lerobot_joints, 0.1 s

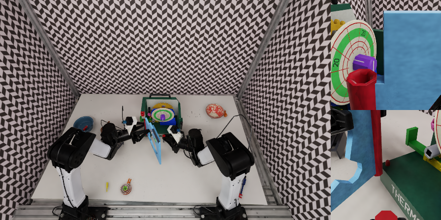R joints 22 108 32 60 -37 -10, 348 -53 88, 48 85 -24, 87 -49 -2, 15. L joints -19 114 39 75 47 -1, 375 47 142, 41 -91 0, -91 -41 2, 42. Camera -109 -52 870, 64 0 -77, 0 -100 0
{"right_j1.pos": 22.0, "right_j2.pos": 107.8, "right_j3.pos": 31.7, "right_j4.pos": 59.5, "right_j5.pos": -37.1, "right_j6.pos": -9.8, "right_grip.pos": 16, "left_j1.pos": -18.7, "left_j2.pos": 113.7, "left_j3.pos": 39.2, "left_j4.pos": 75.4, "left_j5.pos": 47.3, "left_j6.pos": -1.1, "left_grip.pos": 44}

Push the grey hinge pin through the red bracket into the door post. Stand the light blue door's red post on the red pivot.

{"right_j1.pos": 22.0, "right_j2.pos": 107.8, "right_j3.pos": 31.7, "right_j4.pos": 59.5, "right_j5.pos": -37.1, "right_j6.pos": -9.8, "right_grip.pos": 0, "left_j1.pos": -18.1, "left_j2.pos": 114.3, "left_j3.pos": 39.6, "left_j4.pos": 76.2, "left_j5.pos": 47.0, "left_j6.pos": -1.3, "left_grip.pos": 0}
